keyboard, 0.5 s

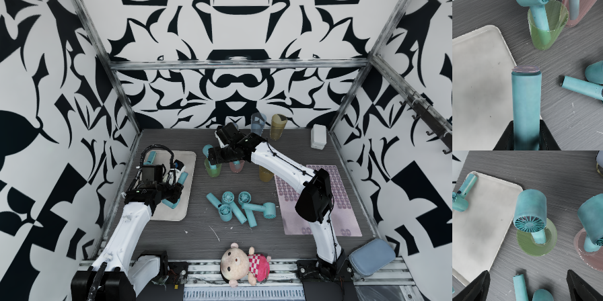R -29 697 521, -43 80 42, 88 26 40, 78. L -192 739 403, 28 76 59, 88 4 -47, 22. Camera 887, 0 78 62, 100 0 0

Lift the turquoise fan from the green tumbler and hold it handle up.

R> a14 f15 w18 i2 e2 L> a70 f9 w11 k11 q10 j3 x11
